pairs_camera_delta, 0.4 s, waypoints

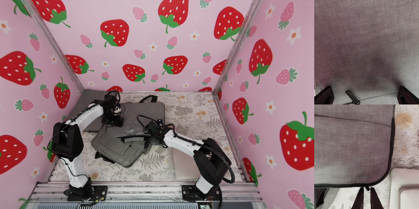R 23 223 865, 2 27 96, 100 -5 -1, 12. L -286 136 929, 6 54 84, 97 17 -17, 89. Camera 879, -2 -63 -78

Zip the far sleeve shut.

R: position x=-49 y=-2 z=+0 rotation rx=+1.3 ry=-0.1 rz=+0.9 grip=-3 | L: position x=-3 y=+13 z=+3 rotation rx=-2.3 ry=-1.8 rz=-0.3 grip=+1
